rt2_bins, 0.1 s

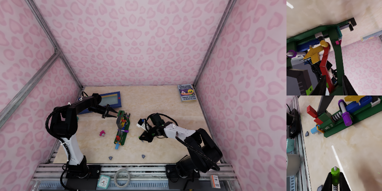R 190 -52 70, -7 75 -66, 80 -35 -49, 12. L 349 138 109, -7 -86 -51, 91 -26 33, 28. Camera -114 -80 884, 64 1 -77, 0 -100 -2

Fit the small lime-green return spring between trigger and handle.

0 132 132 129 136 134 118 255 130 125 128 126 131 130 179
